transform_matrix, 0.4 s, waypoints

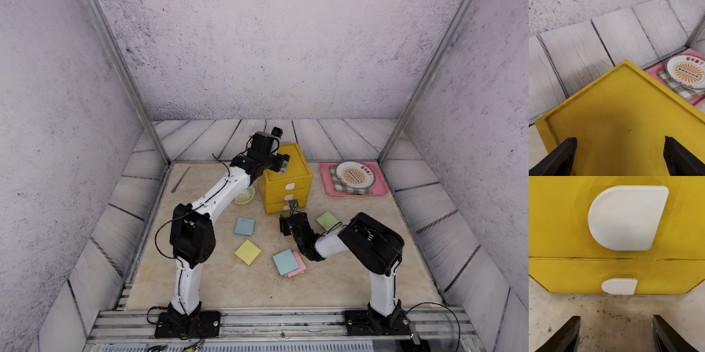R 389 -51 44, 88 19 -45, 21 -98 1, 63. L 520 4 271, 75 -43 -51, -50 -87 -1, 78. Camera -124 61 884, 66 -1 -75, -1 -100 0
right matrix: 0.434 0.213 0.876 0.389 0.105 -0.977 0.185 -0.051 0.895 0.012 -0.446 0.044; gripper: 0.063
left matrix: 0.439 -0.499 0.747 0.520 -0.258 -0.867 -0.427 0.004 0.861 -0.006 -0.509 0.271; gripper: 0.078

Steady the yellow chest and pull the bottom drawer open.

right matrix: 0.401 0.216 0.890 0.432 0.102 -0.976 0.191 -0.042 0.911 0.014 -0.413 0.040; gripper: 0.058
left matrix: 0.444 -0.501 0.743 0.518 -0.266 -0.866 -0.425 0.005 0.856 -0.009 -0.517 0.224; gripper: 0.077
